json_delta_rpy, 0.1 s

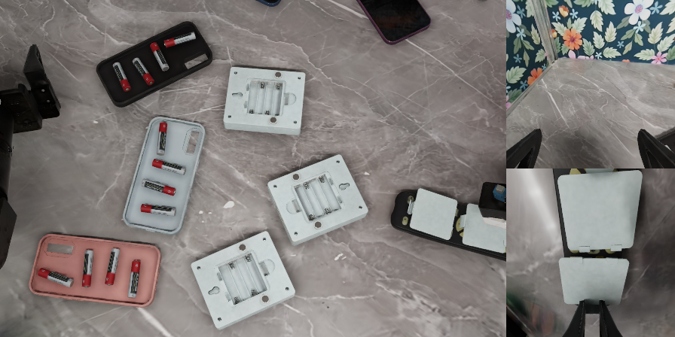R 171 -312 45, 0 0 -100, 95 -31 0, 13. L 380 343 106, 96 17 -24, 17 -98 -2, 95. Camera 11 13 723, 35 3 -94, 1 -100 -3

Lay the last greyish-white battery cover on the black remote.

{"right": {"position": {"x": 0.0, "y": -0.5, "z": -2.0}, "rotation": {"roll": 0.0, "pitch": -0.2, "yaw": 0.2}, "grip": 0.00}}
